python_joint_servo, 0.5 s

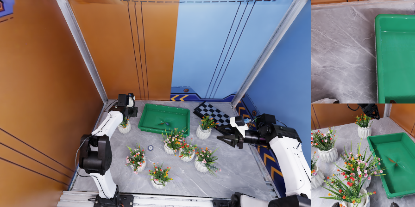R joints -15 76 74 -76 -70 -77, 262 -214 305, 32 88 -35, 94 -34 -1, 50. L joints -3 106 85 -28 6 2, 497 264 169, 64 -14 -75, -14 -99 6, 48. Camera -65 74 852, 68 4 -73, 4 -100 -1
right.servo_j([-0.263, 1.324, 1.293, -1.335, -1.213, -1.337])
right.gripper.move(0.050)
left.servo_j([-0.054, 1.851, 1.486, -0.490, 0.106, 0.036])
left.gripper.move(0.048)

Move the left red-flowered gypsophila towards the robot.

right.gripper.move(0.049)
left.servo_j([0.086, 1.668, 1.454, -0.687, 0.089, 0.217])
